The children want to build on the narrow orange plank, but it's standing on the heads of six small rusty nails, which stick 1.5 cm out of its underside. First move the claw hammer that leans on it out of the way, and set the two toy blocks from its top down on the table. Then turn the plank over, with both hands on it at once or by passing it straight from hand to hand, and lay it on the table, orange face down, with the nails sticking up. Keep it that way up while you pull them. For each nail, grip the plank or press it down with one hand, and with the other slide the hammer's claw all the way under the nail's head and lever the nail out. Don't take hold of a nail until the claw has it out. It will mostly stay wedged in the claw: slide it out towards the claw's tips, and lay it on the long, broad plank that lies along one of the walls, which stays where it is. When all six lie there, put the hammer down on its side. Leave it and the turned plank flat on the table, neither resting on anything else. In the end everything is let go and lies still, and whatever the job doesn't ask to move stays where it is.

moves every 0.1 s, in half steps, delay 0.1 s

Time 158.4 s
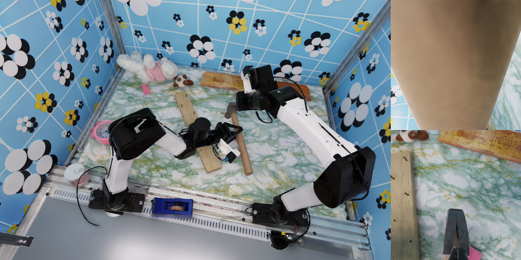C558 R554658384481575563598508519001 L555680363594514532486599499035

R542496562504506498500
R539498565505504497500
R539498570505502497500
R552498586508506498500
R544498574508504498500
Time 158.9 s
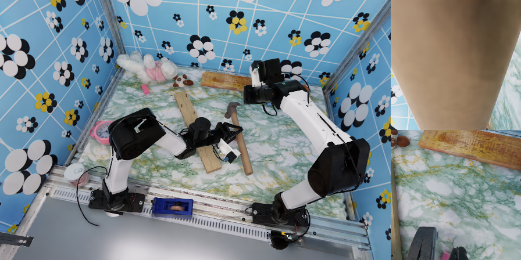C558 R563660392486576563599507514001 L555680363594514532486599499035

R539506570508504498500
R540510572508502498500
R552516586508506498500
R543512573508504498500
R542516571508504498500 L493494508489498496490
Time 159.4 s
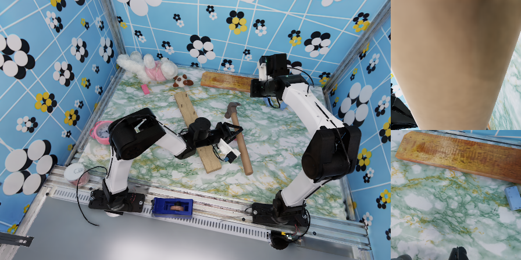C558 R573664405491576564600506507001 L555680363594514532486599499035

R541518573510502497500 L487488513479498495490
R551524584510506497500 L480484519469498491490
R544522570508504498500 L481484516474498493490
R544524570508504498500 L479480517470498493490
R545522574510504497500 L478472515469498491490
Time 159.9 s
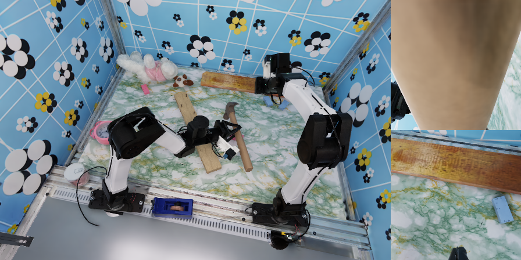C558 R581671414495576565600505503001 L554680365594514532489599488035

R554524587512506496500 L476466514463500489490
R546522571510504497500 L480462510471500490490
R547526568507504496500 L478456511472500489490
R549526572507506496500 L478456511470500488490
R557530583510506497500 L477456512465500488490
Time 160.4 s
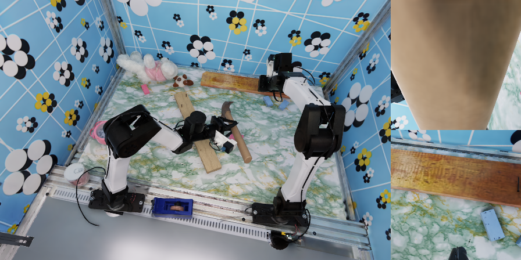C558 R589677424498575566600503499001 L551679369594516531494596471035

R549528567508506498500 L480460510471500490490
R552532564505506497500 L478460511471500490490
R552530568507506496500 L478462509469500491490
R560532580509506496500 L476460510463500489490
R551532562505506497500 L479462508471500492490
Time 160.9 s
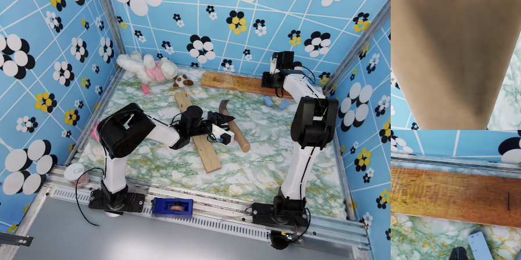C558 R597682435502573568600503494001 L548676372594516531499589455035

R554538560504506496500 L480462510471500490490
R556540564504506496500 L478462509468500489490
R561544574504508496500 L474460511463500489490
R562564567503508496500 L471458514459500489490
R558582554501508497500 L470454515458500487490
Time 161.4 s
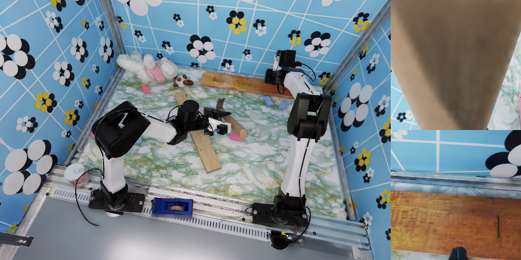C558 R605688447506571570599502490001 L545674375594517530505579439035

R550586542498506496500 L472454512460500486490
R538578532501504497500 L470456511455500486490
R529566526504504496500 L469456513448500486490
R523550520507502496500 L465456515443500484490
R521546516505502497500 L462452519440500483490
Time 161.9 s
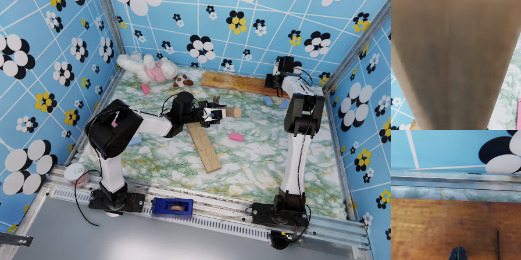C558 R610701452507572569599502487001 L540669381594516529514561422035

R521548510 L461452517438500484490
R519546506 L462454514438500484490
R519542502498502496517 L463456511437502485490
R519538502498502496517 L462460510437502485490
R519508502498502496513 L464468509438502484490
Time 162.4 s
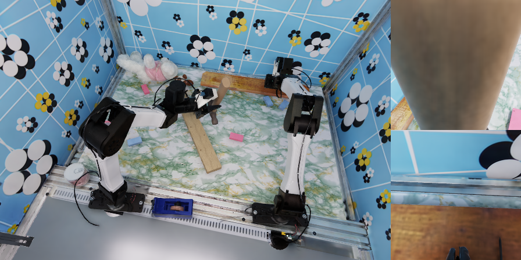C558 R610702454508570571599502488010 L534664388595516528523531408035

R518476500 L465474506441502485490
R518464500 L472480498450504489490
R497464481499500498500 L473488500450504489490
R480472461499496498500 L471494505445504487490
R461476439499494498500 L467502510442502486490
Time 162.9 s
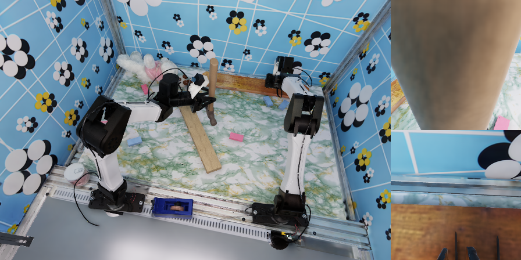C558 R610702452508572569599502487017 L528661393595514527527502404035

R451460442505490497500 L465512515438500488490
R454444469512490496500 L474518511449502492490
R449442474513490496540 L479526508449504492490
R448448468513490496540 L481530507449504492490
R449460456510490497540 L481528507451504491490
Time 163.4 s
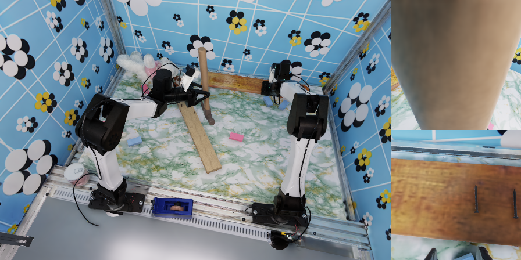C558 R602702439504575566600501492045 L523661397596513526528475407035

R446460453510490497533 L478524509454502492490
R444458454512490496525 L478520511455502491490
R442458451512490496508 L478516511455502491490
R457460468510494497500 L485514505463504494490
R458460469511494499500 L484518504462504494490
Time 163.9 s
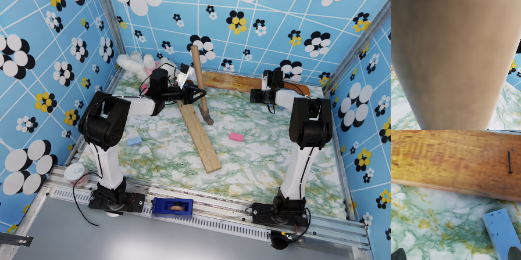C558 R590701426500576565600501499089 L519664401596513525528453416035

R457464463511494499500 L482520504459504494490
R448470445508492498500 L479524508455504491490
R456470461509494500500 L480526505462502494490
R455466464509494500500 L480526505459502494490
R456468461509496500500 L480526505459504494490
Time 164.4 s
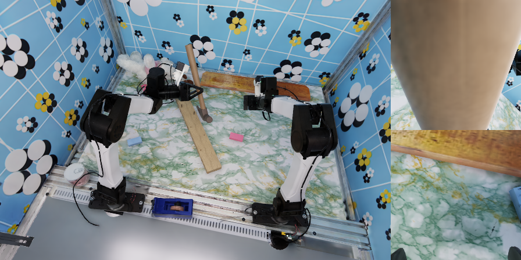C558 R580699416496576565600500506089 L516665404596511524526439425035

R448472445507496501500 L481526507454504492490
R455472460507496501500 L482526504462504494490
R456472461507496501500 L485548501464502495490
R457474459505496502500 L487572497470504497490
R450478444504496500500 L489594496470504497490
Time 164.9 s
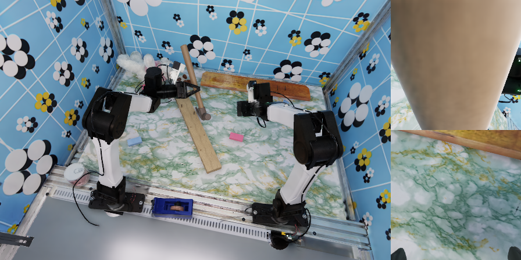C558 R571697406492575565599500512089 L514667407597510524523427435035

R456478457 L488590493470504499490
R458480456504498500500 L488566488474504502490
R459482453503498501500 L488540481479504502490
R453484441501496502500 L491526478483504502490
R460484455 L492526479483504502490
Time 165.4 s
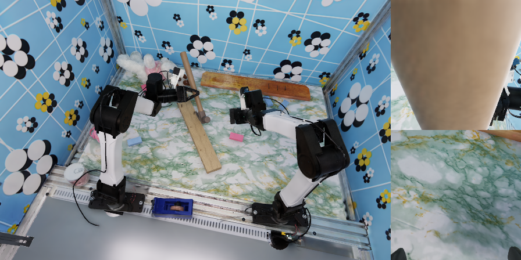C558 R560695395488575565598500518089 L513676409597509524522423440035

R463486453501498502500 L491530478482504504490
R463492447500500500500 L491532478480504505490
R456496437497498499500 L492530479482504504490
R451496433497496499500 L493522486484502504490
R454498434499498498500 L496510493490502503490
